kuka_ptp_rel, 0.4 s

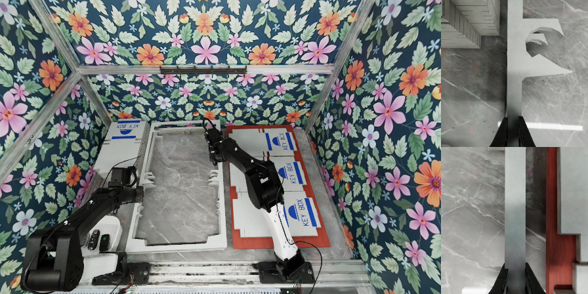R joints 31 133 111 -43 13 25, 495 -62 68, 46 1 -89, 3 -100 1, 17. L joints -2 75 38 -26 -1 -3, 296 304 69, 45 1 -89, 3 -100 0, 13. Camera -107 -62 916, 62 0 -79, -1 -100 0

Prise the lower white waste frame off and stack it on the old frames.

R: PTP_REL {A1 0.24, A2 0.89, A3 -1.99, A4 2.90, A5 0.23, A6 0.64}
R: GRIP(0.0)
L: PTP_REL {A1 0.97, A2 2.45, A3 -2.02, A4 4.54, A5 0.45, A6 1.02}
L: GRIP(0.0)
